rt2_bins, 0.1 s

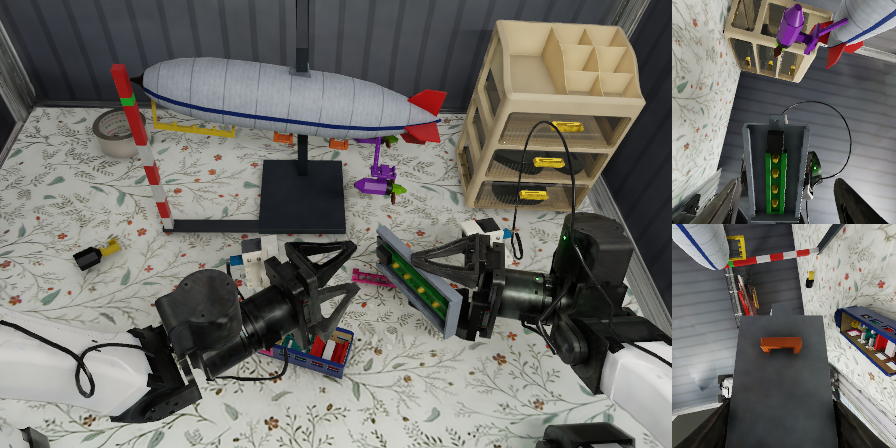R 199 -137 191, 26 96 -13, -17 -9 -98, 66. L 213 -49 191, 55 -83 -1, 19 11 98, 66. Camera -122 2 696, 63 -6 -78, -4 -100 5

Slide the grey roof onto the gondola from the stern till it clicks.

0 128 128 128 128 128 128 96 130 134 124 135 141 128 63
